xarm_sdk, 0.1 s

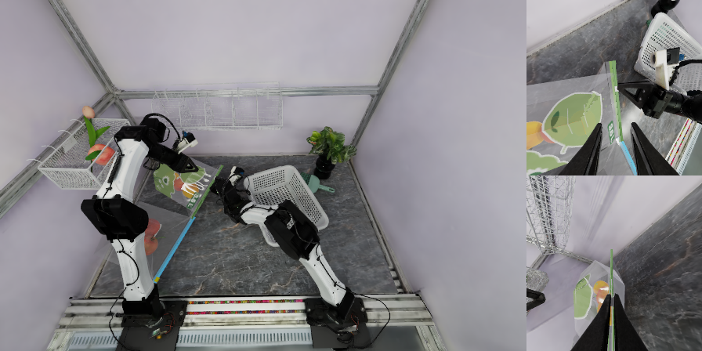R 476 138 130, 85 48 -21, 9 -52 -85, 7. L 461 218 225, 21 -54 -81, -67 -68 28, 34. Camera -52 -61 791, 64 -1 -77, -2 -100 0
right.set_servo_cartesian([475.8, 138.1, 129.9, -103.8, -29.4, -53.9])
right.set_gripper_position(66)
left.set_servo_cartesian([460.9, 218.4, 225.1, 161.3, -30.7, -34.8])
left.set_gripper_position(321)

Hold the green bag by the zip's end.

right.set_servo_cartesian([455.7, 136.9, 145.4, -99.0, -35.1, -54.3])
right.set_gripper_position(16)
left.set_servo_cartesian([481.6, 173.3, 231.4, 164.0, -34.1, -33.8])
